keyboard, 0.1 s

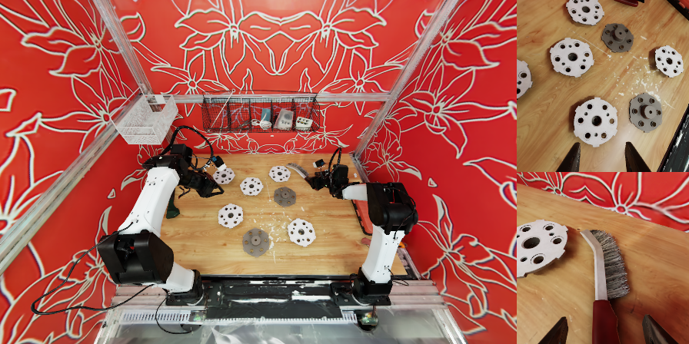R 292 734 583, -43 52 74, 86 0 50, 65. L -164 558 384, 55 80 24, 61 -19 -77, 36. Camera 791, -1 76 64, 100 1 0

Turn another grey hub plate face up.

R> a8 r1 s10 k1 q2 l1
